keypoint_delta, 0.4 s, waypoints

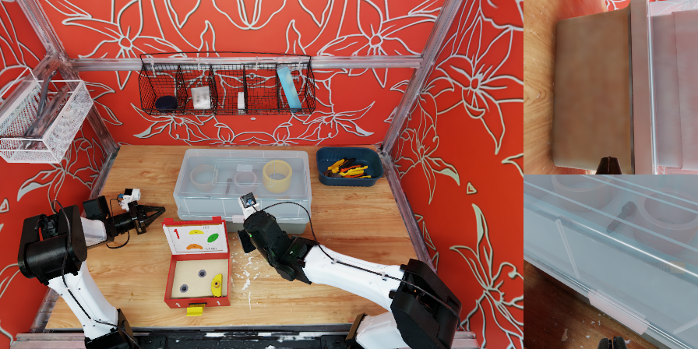R -46 703 421, -41 50 76, 88 -1 48, 0. L -338 792 517, 86 15 49, 18 -98 -1, 0. Camera 877, -1 76 64, 100 1 0

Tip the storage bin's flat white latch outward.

R499499500501500500501501500 L512504501503484495505493493
